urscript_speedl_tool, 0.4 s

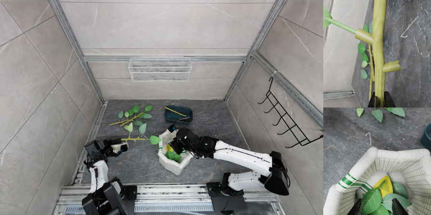R 70 711 348, -51 72 47, 71 3 71, 37. L -264 773 390, 38 43 82, 22 82 -53, 9. Camera 902, 1 76 65, 100 -1 0

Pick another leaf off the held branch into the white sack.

speedl(in_tool([0.038, -0.065, -0.059, 0.47, 0.19, 0.42]), a=5) # right
rq_move(151) # right
speedl(in_tool([0.001, 0.000, 0.000, -0.01, 0.01, 0.01]), a=5) # left
rq_move(255) # left
